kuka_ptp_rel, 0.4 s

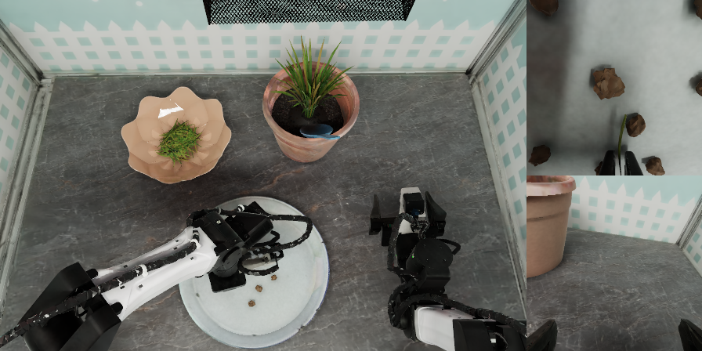R joints 0 87 11 65 2 -9, 360 -310 109, 98 -3 -22, 0 -98 17, 94. L joints -48 112 75 -55 0 28, 228 51 26, -2 3 -100, -97 -25 1, 5. Camera 58 -34 916, 40 1 -91, 0 -100 -1

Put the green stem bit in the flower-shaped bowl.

L: PTP_REL {A1 0.07, A2 -0.76, A3 1.39, A4 -1.97, A5 -0.04, A6 0.04}
L: GRIP(0.0)
